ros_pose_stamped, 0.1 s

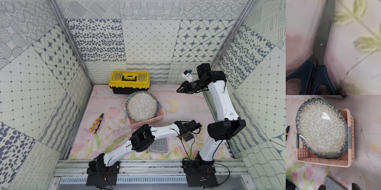R 387 -189 307, 30 57 -77, 26 -82 -51, 30. L 207 -286 15, 20 -49 -85, -93 -36 -2, 9. Camera -117 60 882, 63 -1 -77, -1 -100 1
right_pose: {position: {x: 0.3866, y: -0.1889, z: 0.3066}, orientation: {x: -0.936, y: -0.083, z: -0.184, w: 0.288}}
right_gripper: {position: 0.0301}
left_pose: {position: {x: 0.2071, y: -0.2864, z: 0.0151}, orientation: {x: 0.792, y: -0.544, z: 0.232, w: 0.149}}
left_gripper: {position: 0.0090}

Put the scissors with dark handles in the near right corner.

right_pose: {position: {x: 0.3865, y: -0.1889, z: 0.3066}, orientation: {x: -0.936, y: -0.083, z: -0.183, w: 0.288}}
right_gripper: {position: 0.0297}
left_pose: {position: {x: 0.2095, y: -0.3041, z: 0.0232}, orientation: {x: 0.784, y: -0.537, z: 0.259, w: 0.176}}
left_gripper: {position: 0.0000}
